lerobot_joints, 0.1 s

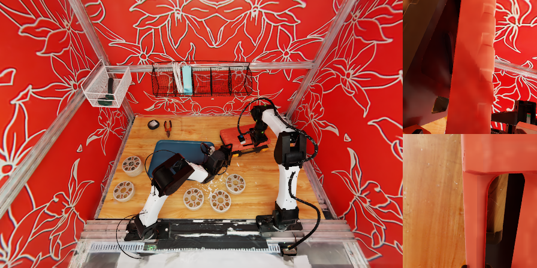R joints 4 125 111 -82 0 -95, 396 -280 89, -10 0 -100, 98 16 -10, 13. L joints -54 125 63 48 -14 -103, 367 -130 85, 75 -62 -23, 30 -1 96, 69. Camera -143 45 865, 64 -2 -77, -5 -100 -2
{"right_j1.pos": 4.0, "right_j2.pos": 124.6, "right_j3.pos": 110.9, "right_j4.pos": -82.0, "right_j5.pos": 0.3, "right_j6.pos": -95.3, "right_grip.pos": 15, "left_j1.pos": -54.1, "left_j2.pos": 125.2, "left_j3.pos": 63.1, "left_j4.pos": 47.8, "left_j5.pos": -13.7, "left_j6.pos": -103.3, "left_grip.pos": 76}

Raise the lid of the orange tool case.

{"right_j1.pos": 4.0, "right_j2.pos": 124.6, "right_j3.pos": 110.9, "right_j4.pos": -82.0, "right_j5.pos": 0.3, "right_j6.pos": -95.3, "right_grip.pos": 11, "left_j1.pos": -53.0, "left_j2.pos": 127.9, "left_j3.pos": 68.4, "left_j4.pos": 44.2, "left_j5.pos": -12.8, "left_j6.pos": -102.9, "left_grip.pos": 77}
